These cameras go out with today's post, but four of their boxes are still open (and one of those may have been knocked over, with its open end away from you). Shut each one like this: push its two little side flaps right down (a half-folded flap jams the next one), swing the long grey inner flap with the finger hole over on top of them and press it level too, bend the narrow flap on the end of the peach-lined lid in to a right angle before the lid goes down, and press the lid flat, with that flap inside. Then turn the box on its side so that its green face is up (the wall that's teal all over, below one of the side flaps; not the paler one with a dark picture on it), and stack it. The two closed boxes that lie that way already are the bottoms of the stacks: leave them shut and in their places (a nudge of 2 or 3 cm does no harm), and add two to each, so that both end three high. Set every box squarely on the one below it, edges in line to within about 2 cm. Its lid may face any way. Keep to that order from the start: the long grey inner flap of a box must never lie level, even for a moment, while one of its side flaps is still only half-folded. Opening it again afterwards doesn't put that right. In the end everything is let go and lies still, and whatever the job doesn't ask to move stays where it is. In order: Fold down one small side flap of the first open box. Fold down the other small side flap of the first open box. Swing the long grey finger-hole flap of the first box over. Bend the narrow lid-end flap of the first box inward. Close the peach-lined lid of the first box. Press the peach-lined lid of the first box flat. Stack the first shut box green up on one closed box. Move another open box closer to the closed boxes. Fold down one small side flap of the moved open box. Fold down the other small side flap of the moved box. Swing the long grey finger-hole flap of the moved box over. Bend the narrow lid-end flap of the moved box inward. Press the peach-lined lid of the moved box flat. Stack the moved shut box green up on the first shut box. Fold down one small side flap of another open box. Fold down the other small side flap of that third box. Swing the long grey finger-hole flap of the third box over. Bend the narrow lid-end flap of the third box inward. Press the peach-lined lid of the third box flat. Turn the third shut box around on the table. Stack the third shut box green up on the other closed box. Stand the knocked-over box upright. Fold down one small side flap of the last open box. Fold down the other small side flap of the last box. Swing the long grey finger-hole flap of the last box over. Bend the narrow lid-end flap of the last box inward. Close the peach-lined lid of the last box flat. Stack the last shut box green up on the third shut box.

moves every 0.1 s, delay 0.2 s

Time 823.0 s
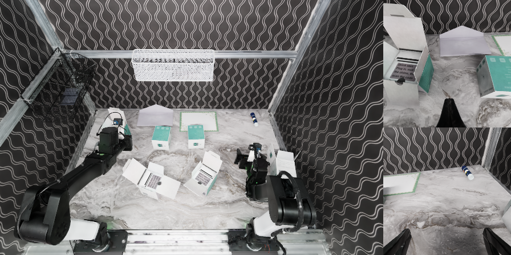C551 R571701373506527596600506492093 L426684385506556583600497495000

L536477439480508505500
L533480433480508506500
L525487426478508506500
L520492421477508507500
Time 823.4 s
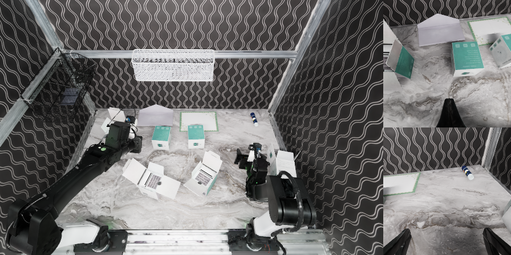C551 R571701373506527596600506492093 L443675372515569571598496482000

L511499417473506507500
L505504414471505508500
L497511416468501511500
L492515417465500513500
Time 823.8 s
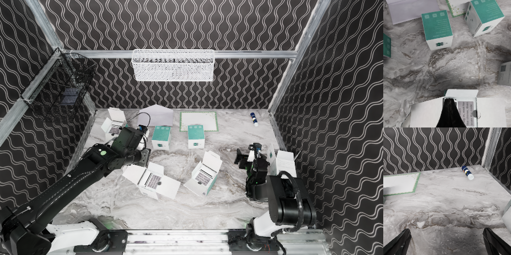C551 R571701373506527596600506492093 L455672350521583552595495470000

L487515427468498514500
L485515437472497515500
L486513452479498513500
L489508465485499510500
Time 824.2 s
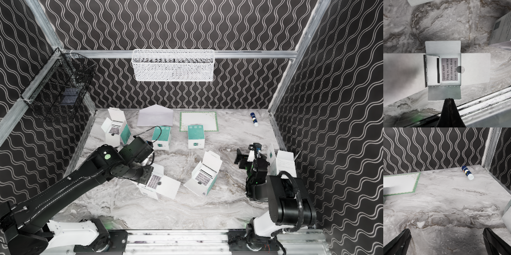C551 R571701373506527596600506492093 L457677328514596525594495466000

L491503479491499507500
L492500487494499505500
L492499491496499504500
L493498493497499504500
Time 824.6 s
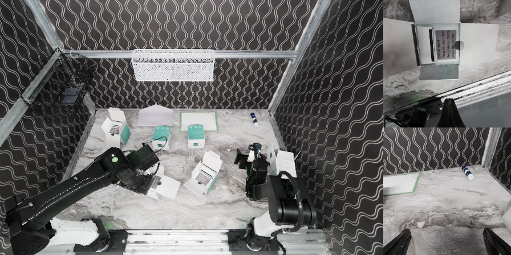C551 R571701373506527596600506492093 L456680319507599513594498467000

L493498494497499504500
L493498494497499504500
L494498495498499503500
L496498496
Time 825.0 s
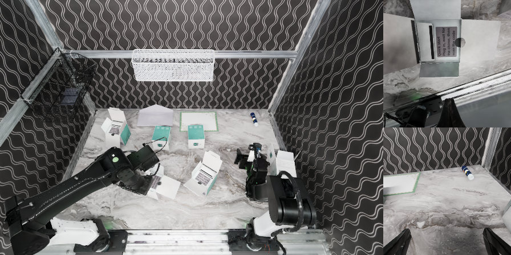C551 R571701373506527596600506492093 L455680318506599511594498467000

L497499498
hold
hold
hold
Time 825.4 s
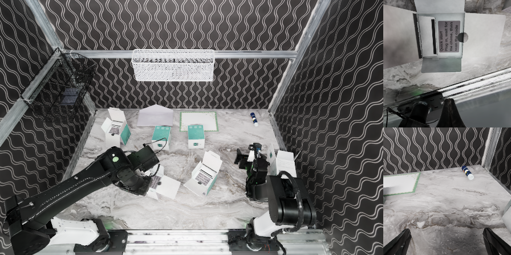C551 R571701373506527596600506492093 L454680317503600509595500468000

hold
L502515502502501498500
L503529503503503497500
L504543503504504496500
L505536504504504495500
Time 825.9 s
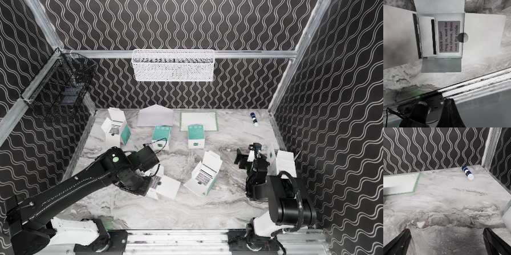C551 R571701373506527596600506492093 L454681317503600509595500468000

L508531511504504496500
L509528517502503498500
L512517527501503499500
L513506536
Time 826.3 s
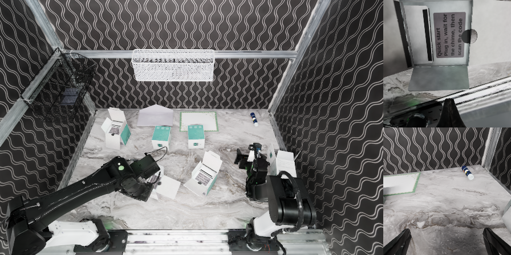C551 R571701373506527596600506492093 L454692317505599510594499466000

L513496534501502499500
L515498531503503496500
L512510525502503497500
L506522515
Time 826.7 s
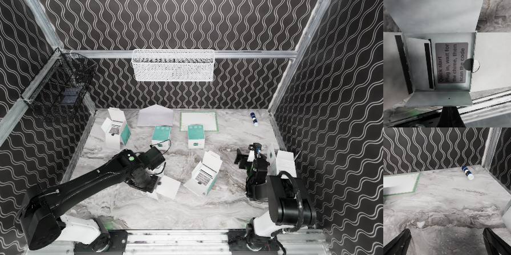C551 R571701373506527596600506492093 L457695326503599510594500466000

L503527508499501500500
L500523501
L498520498
L498513498498501500500
